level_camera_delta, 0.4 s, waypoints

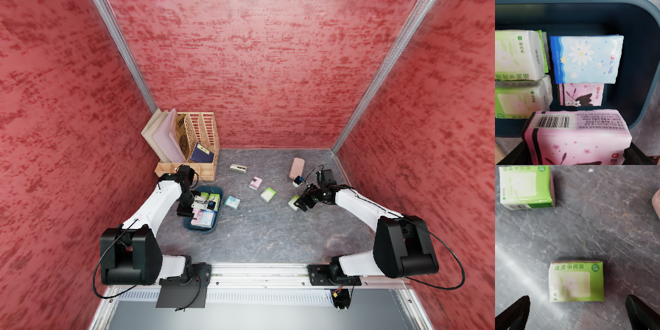R 282 721 370, -34 88 34, 71 0 71, 89. L -245 686 293, 0 100 2, -13 2 -99, 66. Camera 797, 1 77 63, 100 -1 0

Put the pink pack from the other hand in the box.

R501500499500500500501 L500500493497501500497
